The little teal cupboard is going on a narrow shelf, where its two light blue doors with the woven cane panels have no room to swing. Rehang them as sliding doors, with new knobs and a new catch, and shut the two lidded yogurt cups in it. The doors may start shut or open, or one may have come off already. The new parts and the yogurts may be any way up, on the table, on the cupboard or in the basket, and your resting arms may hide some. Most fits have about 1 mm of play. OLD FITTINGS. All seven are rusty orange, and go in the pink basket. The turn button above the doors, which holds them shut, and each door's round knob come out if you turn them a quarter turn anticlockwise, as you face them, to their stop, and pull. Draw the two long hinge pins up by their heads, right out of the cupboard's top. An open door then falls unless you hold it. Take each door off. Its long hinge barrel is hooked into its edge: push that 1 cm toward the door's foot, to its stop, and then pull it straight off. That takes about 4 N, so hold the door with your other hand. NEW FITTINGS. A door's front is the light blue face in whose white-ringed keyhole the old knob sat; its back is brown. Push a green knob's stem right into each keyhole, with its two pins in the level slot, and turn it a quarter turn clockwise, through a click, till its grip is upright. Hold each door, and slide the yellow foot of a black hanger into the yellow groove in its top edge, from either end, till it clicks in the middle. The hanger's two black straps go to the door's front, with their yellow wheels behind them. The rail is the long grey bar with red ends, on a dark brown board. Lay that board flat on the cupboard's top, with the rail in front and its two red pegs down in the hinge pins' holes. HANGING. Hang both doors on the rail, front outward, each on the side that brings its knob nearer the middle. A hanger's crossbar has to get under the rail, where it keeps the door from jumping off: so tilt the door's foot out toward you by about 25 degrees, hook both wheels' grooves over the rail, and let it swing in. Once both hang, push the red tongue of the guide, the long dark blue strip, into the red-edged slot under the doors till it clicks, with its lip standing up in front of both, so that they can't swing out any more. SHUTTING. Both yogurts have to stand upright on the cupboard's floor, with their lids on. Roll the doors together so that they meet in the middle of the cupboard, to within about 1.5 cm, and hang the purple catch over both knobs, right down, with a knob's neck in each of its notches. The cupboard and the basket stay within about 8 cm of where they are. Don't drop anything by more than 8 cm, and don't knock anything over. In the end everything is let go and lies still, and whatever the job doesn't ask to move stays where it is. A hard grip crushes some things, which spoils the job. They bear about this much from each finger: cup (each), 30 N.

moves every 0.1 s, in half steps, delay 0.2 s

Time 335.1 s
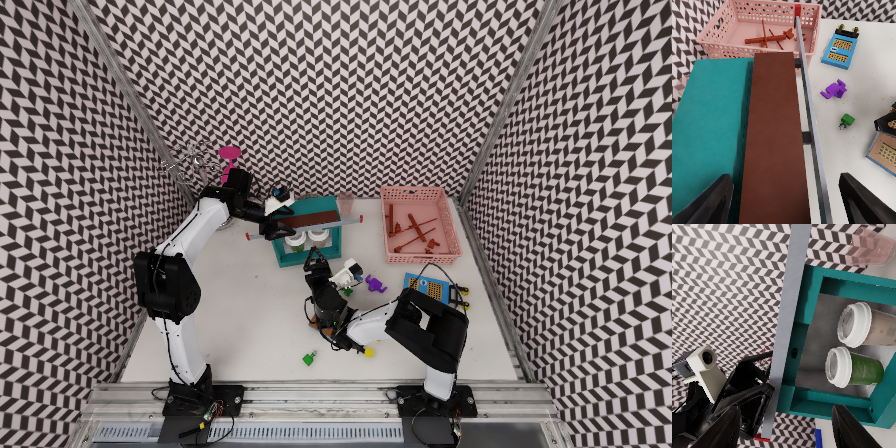C550 R480668364481495598516598508063 L462665388581557516518502402074

hold
hold
hold
hold
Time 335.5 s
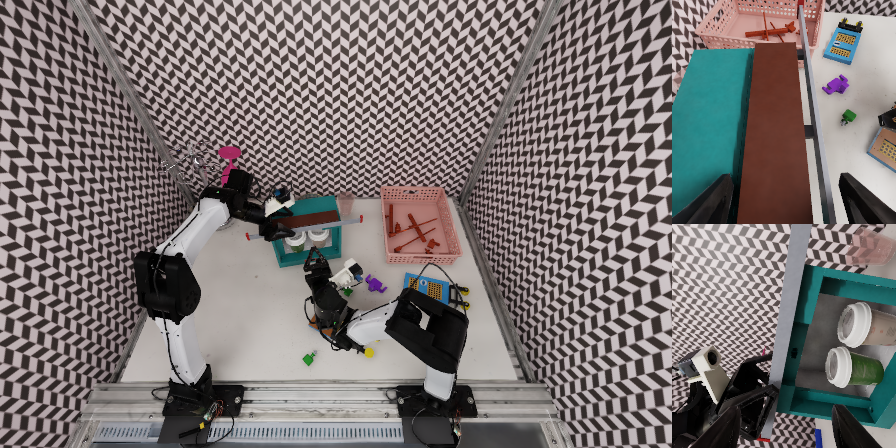C550 R480668364481495598516598508063 L461667388579559516519502402074

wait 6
R515510495494490490500 L487480490499502498500
R532522491485482479500 L470462483497502500500
R557526483477472470500 L467444465498506501500
R578520481474468467500 L465428453503510500500
R577522479473468468500 L490444427504518502500
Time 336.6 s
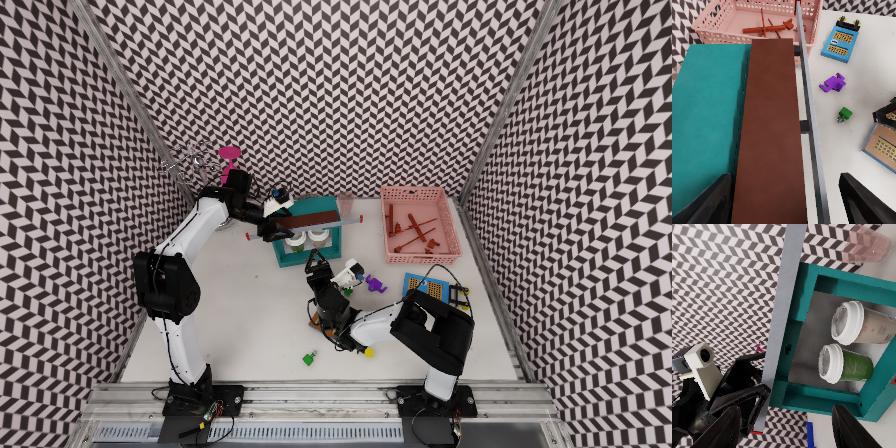C550 R482670363477500597521598505063 L459666387579560515519500402074

R564536474473466468500 L513462407505522503500
R553550473471466467500 L529476402505524503500
R552554471470468465500 L536496401503526503507
R553546470471468467500 L540508405502528506507
